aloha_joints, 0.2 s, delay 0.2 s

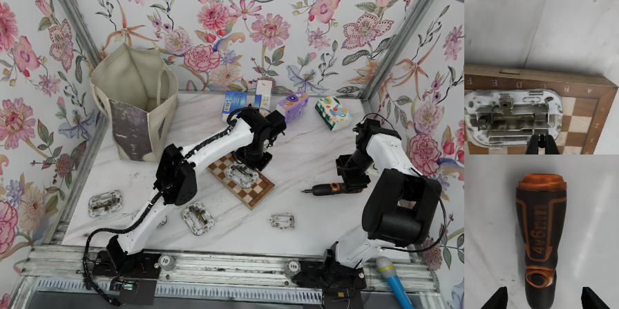R joints -14 93 67 -63 0 67, 276 -371 83, 2 0 -100, -99 -15 -2, 61. L joints -50 140 137 -83 1 -13, 311 -68 90, 4 -5 -100, -60 -80 1, 7. Camera -150 -14 859, 55 2 -83, 4 -100 0
[-0.867, 2.445, 2.399, -1.455, 0.012, -0.232, 0.07, -0.250, 1.631, 1.174, -1.097, -0.004, 1.175, 0.65]

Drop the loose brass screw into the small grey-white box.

[-1.036, 2.322, 2.144, -1.243, -0.010, -0.202, 0.06, -0.250, 1.631, 1.174, -1.097, -0.004, 1.175, 0.65]
